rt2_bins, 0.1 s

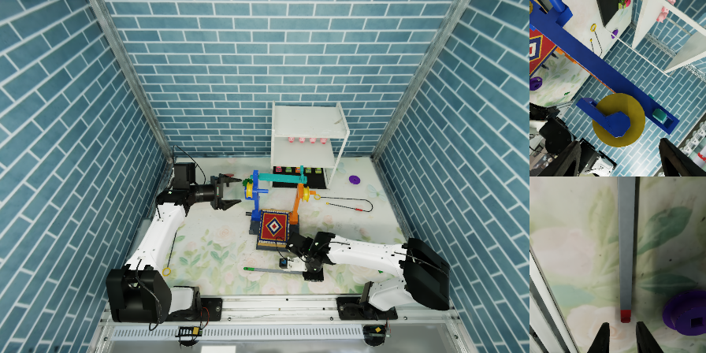R 113 -114 37, -1 -1 -100, 100 -8 -1, 25. L 315 144 279, 30 -90 -32, 64 -5 76, 70. Camera -122 58 892, 63 -1 -78, -1 -100 0

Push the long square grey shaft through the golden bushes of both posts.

0 128 128 126 128 128 128 187 128 128 128 128 128 128 60
